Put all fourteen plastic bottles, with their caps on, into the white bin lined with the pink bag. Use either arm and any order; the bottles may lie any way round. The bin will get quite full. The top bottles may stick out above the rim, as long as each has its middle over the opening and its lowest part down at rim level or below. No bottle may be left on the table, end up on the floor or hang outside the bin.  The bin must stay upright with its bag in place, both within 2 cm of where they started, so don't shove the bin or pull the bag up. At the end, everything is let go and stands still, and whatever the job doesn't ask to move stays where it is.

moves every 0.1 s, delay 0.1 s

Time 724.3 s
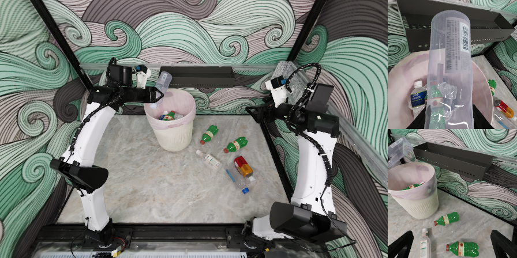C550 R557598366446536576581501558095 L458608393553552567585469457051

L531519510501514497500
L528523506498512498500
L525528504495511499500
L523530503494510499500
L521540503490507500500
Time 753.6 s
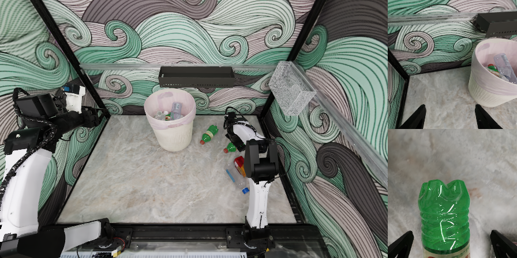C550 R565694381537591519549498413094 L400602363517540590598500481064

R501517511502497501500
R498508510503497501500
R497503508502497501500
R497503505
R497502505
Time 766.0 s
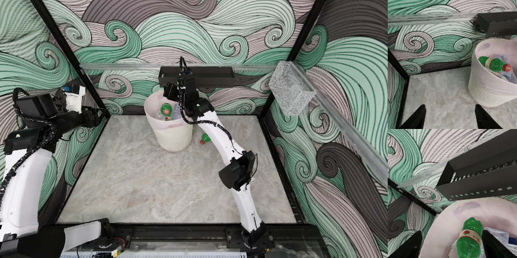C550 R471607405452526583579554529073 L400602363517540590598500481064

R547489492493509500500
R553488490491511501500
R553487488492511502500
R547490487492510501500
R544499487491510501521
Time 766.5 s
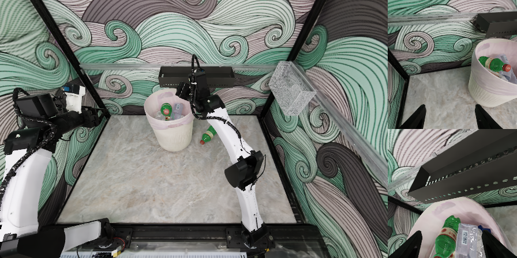C550 R489611406462537585583555513073 L400602363517540590598500481064

R543505489490510501521
R544511489489510500511
R534504489492508501500
R532504488492508501500
R532505487492509501500
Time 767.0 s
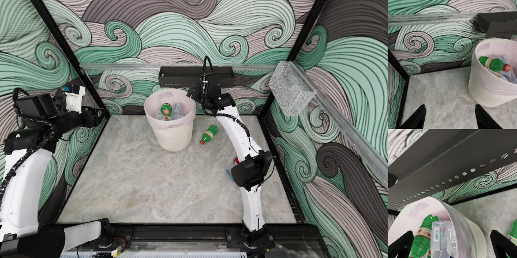C550 R503619407472550582584554496094 L400602363517540590598500481064

R531506487492509501500
R532513488491510500500
R529518488490510499500
R522515487491508499500
R517519487491508499500
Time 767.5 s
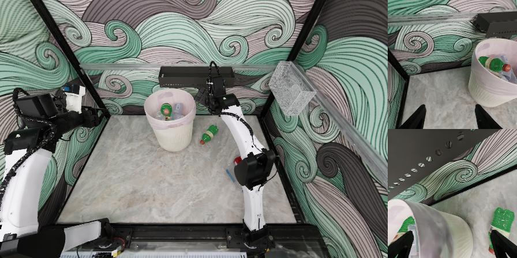C550 R513629406481561576584551481094 L400602363517540590598500481064

R514526488490509499500
R514536488488510498500
R512526490491508499500
R510529491491508498500
R509536492489509498500
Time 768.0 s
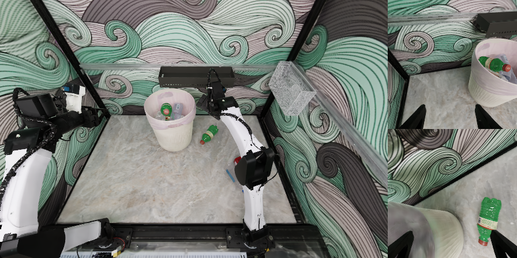C550 R516639404487570570583547470094 L400602363517540590598500481064

R510547492487510497500
R508542493488508497500
R507548491487508496500
R507547490487508496500
R507547489487509496500
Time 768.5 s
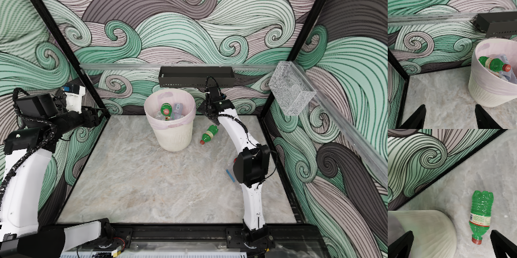C550 R518652404493577563581541458094 L400602363517540590598500481064

R507544490488508496500
R506540489489507496500
R506534489491506496500
R506528489492506496500
R506525490493505497500
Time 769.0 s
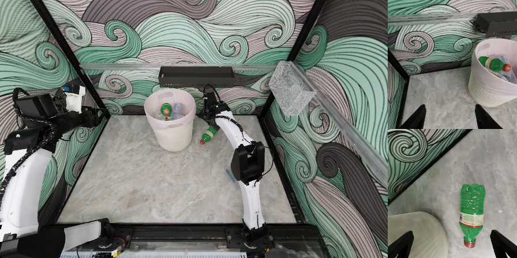C550 R520664403498583556579535450094 L400602363517540590598500481064

R505523490493504497500
R504522490493504497500
R504521490494504497500
R504522490493504496500
R504521489494504496500
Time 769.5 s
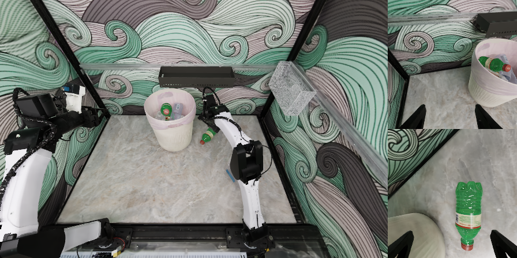C550 R520668402500585553578533447094 L400602363517540590598500481064

R504518490494503496500
R503513490495503497500
R503511491496502497500
R503511491496502497500
R503511491496502497500
R503510491496502497500
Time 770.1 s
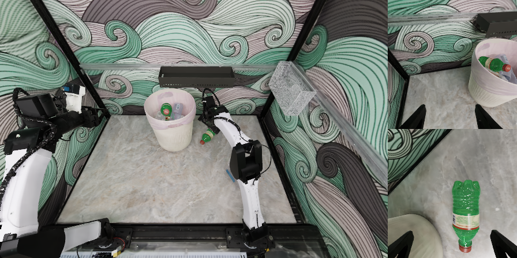C550 R521670402501586551577531445094 L400602363517540590598500481064

R502509492496502497500
R501506494497501498500
R500504496
R500503498
R500502499
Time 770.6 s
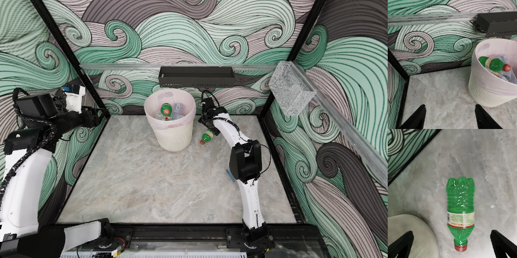C550 R521672400504587549577528443094 L400602363517540590598500481064

hold
hold
hold
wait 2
R500512503
R500525505
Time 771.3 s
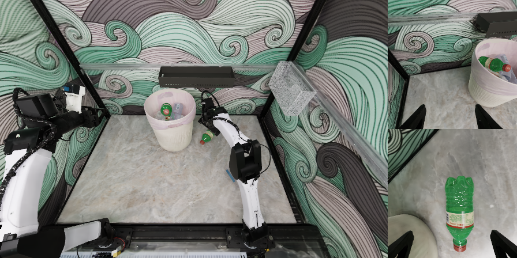C550 R522673399504588548577527443094 L400602363517540590598500481064

R500537509
R500541514503501501500
R500530516504501502500
R500524520506501502500
R500520523507501502500
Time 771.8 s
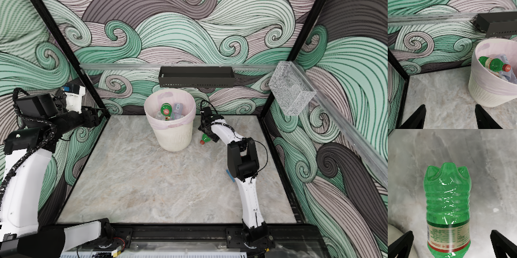C550 R522691399506590543578523442094 L400602363517540590598500481064

R500518520506500502500
R502518517505500502500
R503509513504500501500
R503500512504500502500
R503495511504500502500
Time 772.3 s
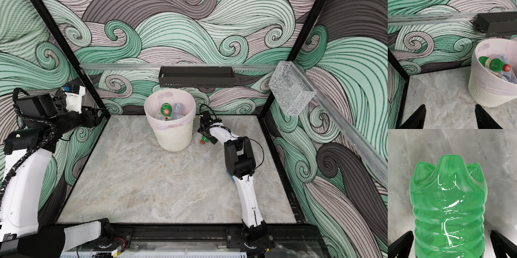C550 R521698403505589546578525442094 L400602363517540590598500481064

R504496509504500501500
R503496508503500501500
R503496507503500501500
R503496506502500501460
R502497505502500501460
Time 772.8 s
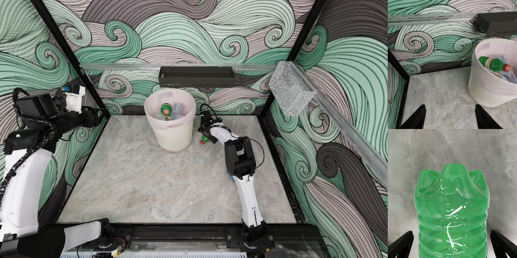C550 R522697404505588548577527442076 L400602363517540590598500481064

R500498503501499501474
R498498502501499500493
R498499500500499500495
R498499500500499501495
R498499500500499501495
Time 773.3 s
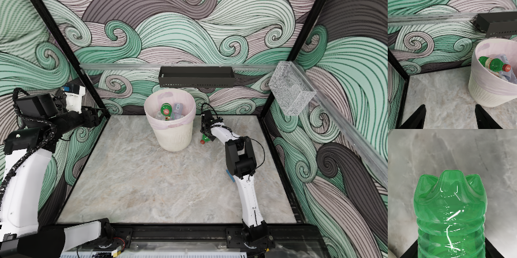C550 R522697405505587548577528442055 L400602363517540590598500481064

R498492499500500501505
R499484498
R499469496
R498455495
R498457496
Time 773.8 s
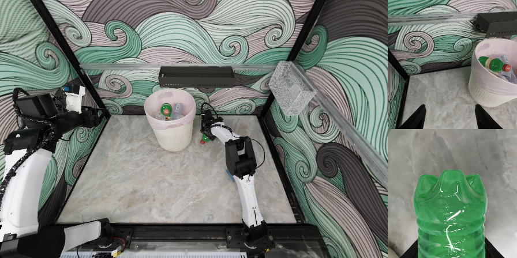C550 R522695405505588547577527442055 L400602363517540590598500481064

R499464496
R500473494
R500474495
R499473497503500501500
R499472498503500501500
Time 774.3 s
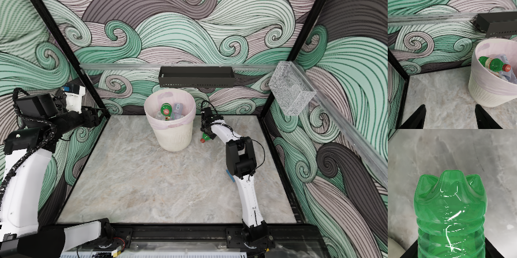C550 R522692404505589545577525442055 L400602363517540590598500481064

R499474500504500501500
R499481501503500501500
R499491501
hold
R500505499
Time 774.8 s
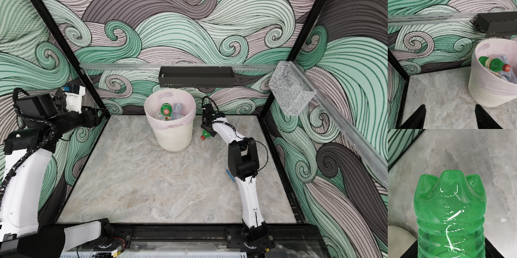C550 R522685404504587549577528443055 L400602363517540590598500481064

R500505500
R500504500
R500504500
R500504500
R500504500
R500504500
R500504500
R500504500
R500504500
R500504500
R500504500
R500504500
R500504500
R500504500
R499487501503498499507
R497470502506496498500
R495447502510493497500
R494424503514490497500
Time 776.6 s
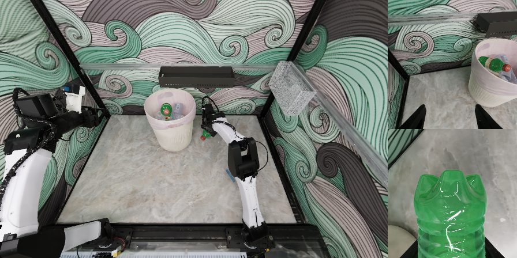C550 R522684404504587549578527444055 L400602363517540590598500481064

R495427503514492498500
R496414502517492498500
R497413499517491496500
R497410497518489495500
R498428497515492496500
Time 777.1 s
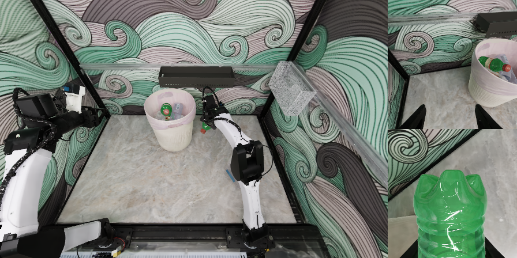C550 R519661405499578562584534458055 L400602363517540590598500481064

R499425495516492496500
R498421493517491495500
R496411492520489494500
R497424492517492496500
R495419490519492496500
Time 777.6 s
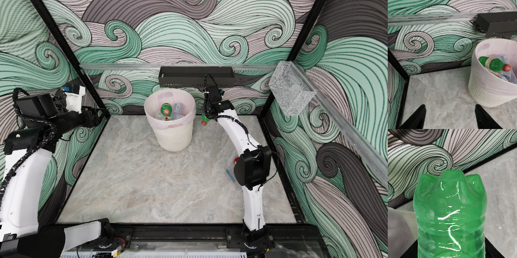C550 R517639405494567574590536474055 L400602363517540590598500481064

R494418489520491496500
R489414488522490495500
R492428489518492496500
R490424488520492497500
R484426488522492497500
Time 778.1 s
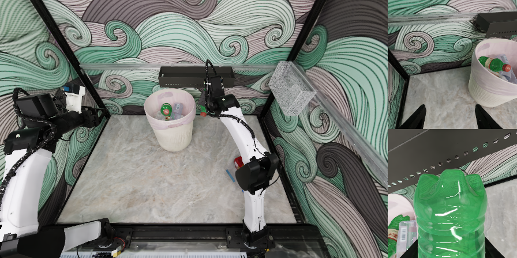C550 R513620403488555583593535490055 L400602363517540590598500481064

R476423489524491497500
R466421490526490497500
R476432492523493499500
R475439496523494499500
R473456500520495498500
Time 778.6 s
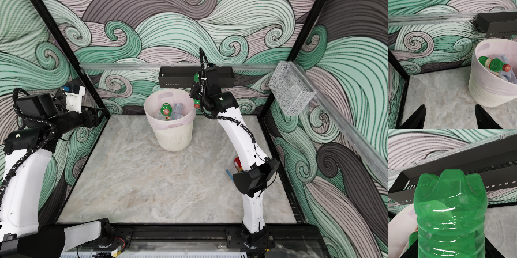C550 R501602400479538590595531509055 L400602363517540590598500481064

R467456501521495497500
R461463504520494497500
R459475508518494496500
R464493513514496494500
R468502514512497493500
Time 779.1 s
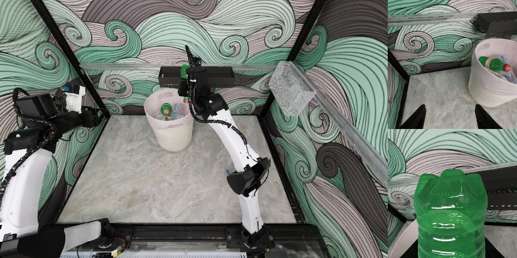C550 R486596400472524593595523522055 L400602363517540590598500481064

R472509514509497491500
R475514513507497490500
R484508510506498492500
R488512509504498491500
R491515508503498489500
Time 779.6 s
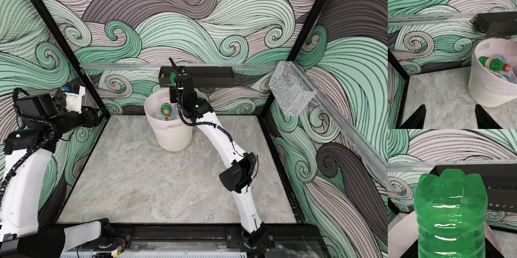C550 R477607404471528591596510528055 L400602363517540590598500481064

R491517507502498489500
R491528508499497486500
R492537508497497484500
R495534507496497486500
R499533506496497486500
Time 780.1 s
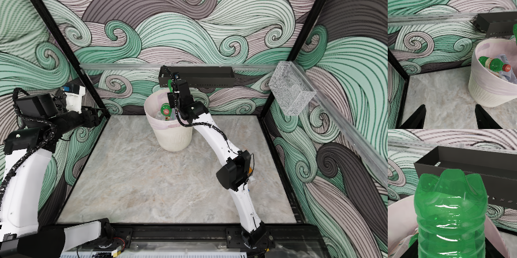C550 R475618407472536589595495531055 L400602363517540590598500481064

R502531505496498486500
R504527505496498487514
R505527504496498488500
R504519503497499492509
R503509502499500495500
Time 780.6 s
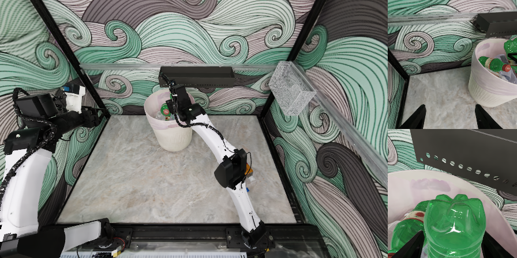C550 R475627407475545586592484535069 L400602363517540590598500481064

R503496498501500498500
R502488494
R503475488503499500500
R506463483504499502500
R510452480506499503500
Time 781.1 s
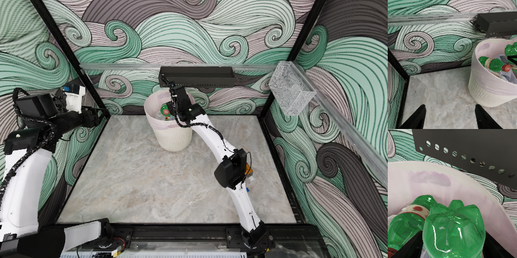C550 R475629406476547585591482536069 L400602363517540590598500481064

R513442476507499504500
R510446479507499504500
R507459484506499504500
R503473490504499502500
R502481492503499502500
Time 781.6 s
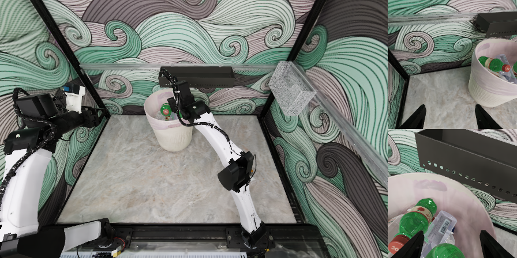C550 R478619402475544586592483536069 L400602363517540590598500481064

R502481493503499502500
R501480493504499502500
R501480494504499502500
R501482494504499502500
R501487497503499502500
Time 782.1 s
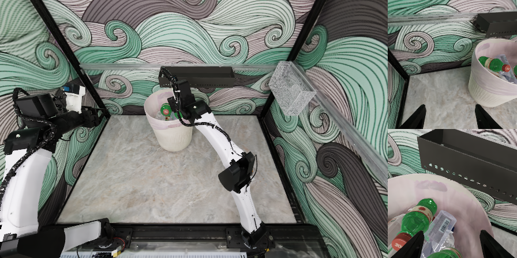C550 R478616400474542587592482536069 L400602363517540590598500481064

R500495500
R498501503
R498505504
R499504503
R499504503
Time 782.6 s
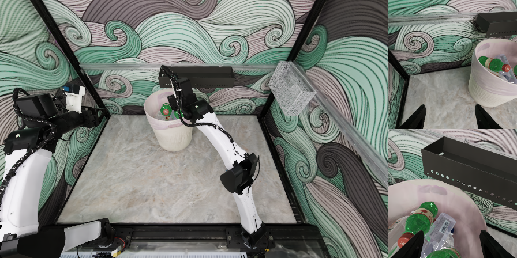C550 R478613399473540587592483536069 L400602363517540590598500481064

R500504503
R500505502
R500505502
R499505501
R499504501
